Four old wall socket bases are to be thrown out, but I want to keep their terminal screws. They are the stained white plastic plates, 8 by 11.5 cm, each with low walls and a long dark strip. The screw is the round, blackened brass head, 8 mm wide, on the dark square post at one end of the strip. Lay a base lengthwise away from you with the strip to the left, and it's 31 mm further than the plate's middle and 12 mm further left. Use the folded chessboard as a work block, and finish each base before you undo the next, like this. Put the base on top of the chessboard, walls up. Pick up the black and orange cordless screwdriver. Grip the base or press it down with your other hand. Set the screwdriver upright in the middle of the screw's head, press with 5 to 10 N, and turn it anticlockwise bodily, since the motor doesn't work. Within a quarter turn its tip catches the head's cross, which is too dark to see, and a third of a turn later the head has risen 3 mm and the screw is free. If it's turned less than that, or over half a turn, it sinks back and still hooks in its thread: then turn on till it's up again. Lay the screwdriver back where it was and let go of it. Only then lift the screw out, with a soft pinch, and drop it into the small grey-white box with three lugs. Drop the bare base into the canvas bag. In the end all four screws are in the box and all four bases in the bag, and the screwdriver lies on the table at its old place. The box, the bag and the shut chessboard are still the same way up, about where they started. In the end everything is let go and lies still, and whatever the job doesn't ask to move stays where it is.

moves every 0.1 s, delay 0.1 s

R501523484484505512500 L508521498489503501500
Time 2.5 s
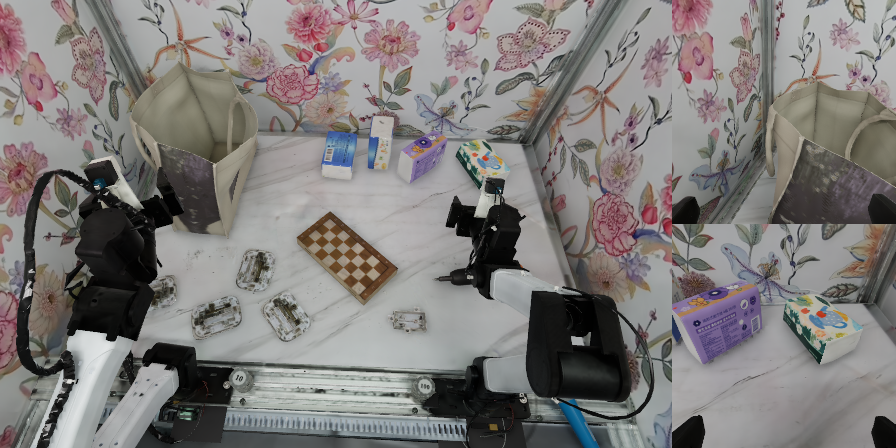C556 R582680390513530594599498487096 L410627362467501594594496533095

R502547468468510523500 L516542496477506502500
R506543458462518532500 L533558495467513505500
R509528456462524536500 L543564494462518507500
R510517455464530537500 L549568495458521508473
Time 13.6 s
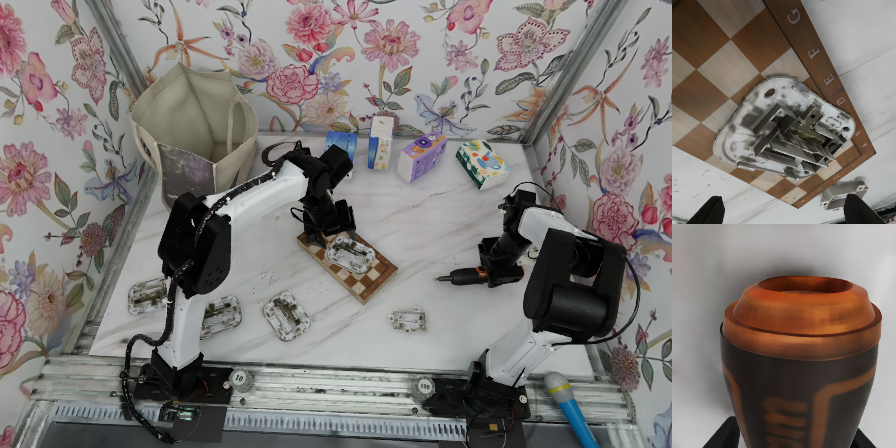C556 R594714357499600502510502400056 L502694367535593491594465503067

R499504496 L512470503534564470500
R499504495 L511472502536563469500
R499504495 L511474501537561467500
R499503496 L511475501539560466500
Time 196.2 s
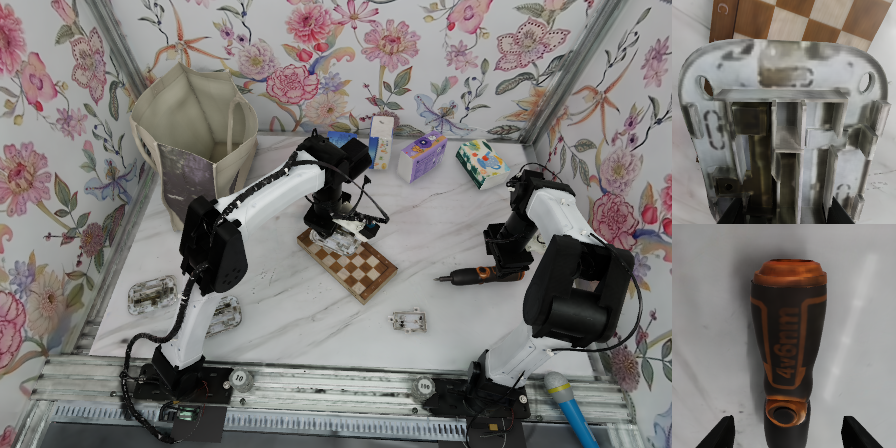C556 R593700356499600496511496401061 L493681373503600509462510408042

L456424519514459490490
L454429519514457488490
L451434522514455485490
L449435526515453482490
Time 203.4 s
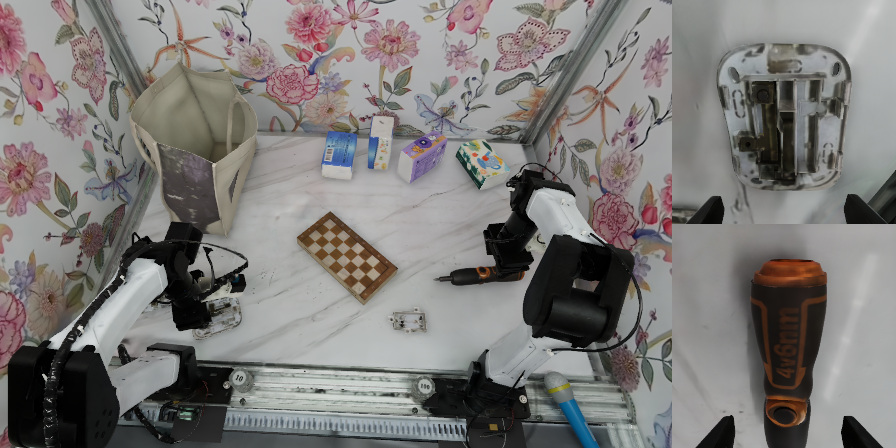C556 R593700356499600496511496401061 L426705328502600502533501406068

L498500496
L498500496
L499500496
L500500496
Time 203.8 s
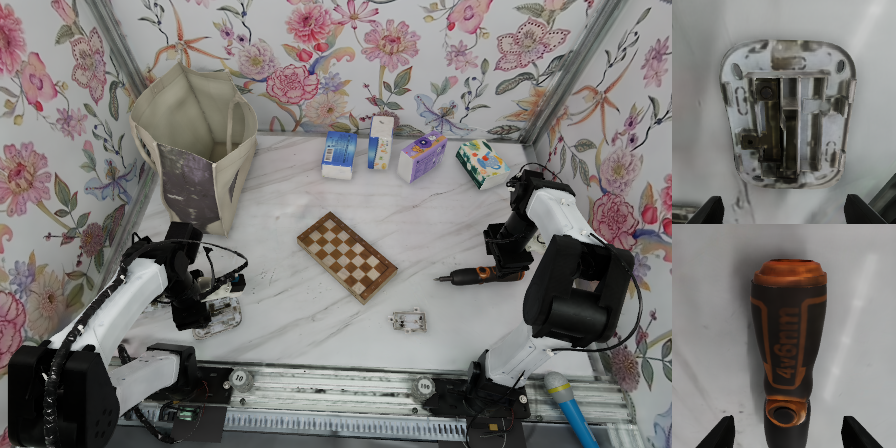C556 R593700356499600496511496401061 L426706328501600502534502406068

L500500497
L500500498
hold
hold
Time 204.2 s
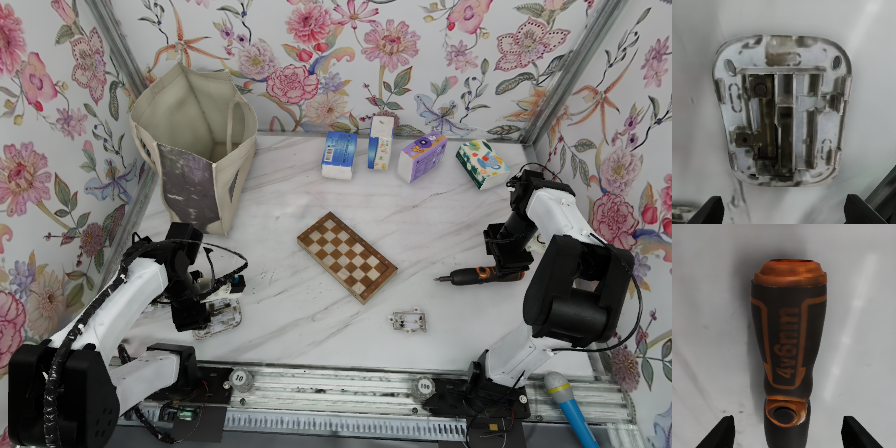C556 R593700356499600496511496401061 L426706327501600500535500406068

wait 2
L500507503502499500500
L500514505503498500500
L500518505503498500500
L500518506503499500500
L500515506
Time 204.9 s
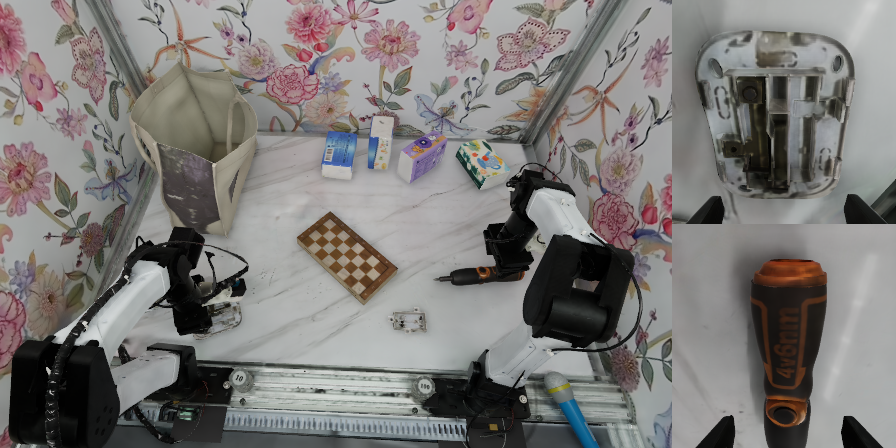C556 R593700356499600496511496401061 L425710326501600499536499407068

L500514505502500500500
L500511505
L500508505
L500506506503500500500
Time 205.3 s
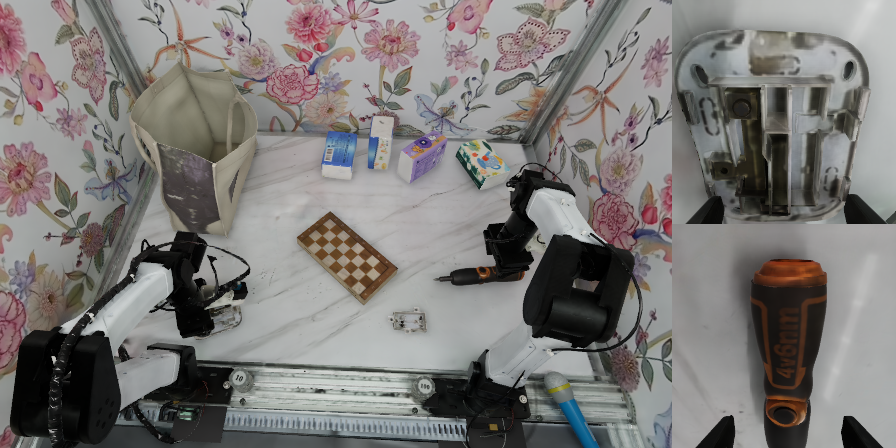C556 R593700356499600496511496401061 L425713326501600499536499407068

L500506505
L500507503
L500507503
L500506502
